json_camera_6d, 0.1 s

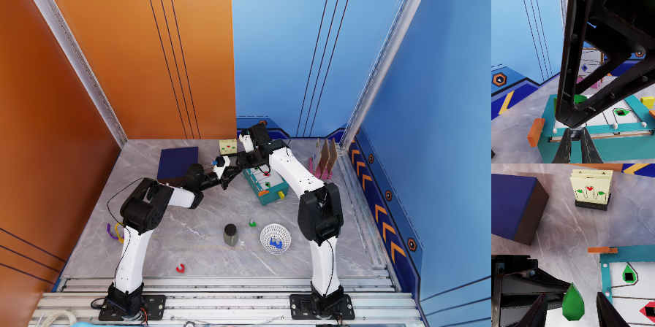R -9 -6 934, -43 16 89, 87 -17 45, 47. L -30 26 960, 91 -33 26, 42 74 -52, 9. Camera 879, 0 -65 -76
{"right": {"position": [-0.009, -0.006, 0.934], "rotation": [-0.228, -0.971, 0.068, 0.874, -0.173, 0.455], "gripper": 0.047}, "left": {"position": [-0.030, 0.026, 0.960], "rotation": [0.023, -0.582, -0.813, 0.422, 0.743, -0.520], "gripper": 0.009}}

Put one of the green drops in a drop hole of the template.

{"right": {"position": [-0.008, -0.002, 0.936], "rotation": [-0.228, -0.970, 0.081, 0.875, -0.168, 0.455], "gripper": 0.048}, "left": {"position": [-0.030, 0.026, 0.960], "rotation": [0.022, -0.582, -0.813, 0.422, 0.742, -0.520], "gripper": 0.000}}
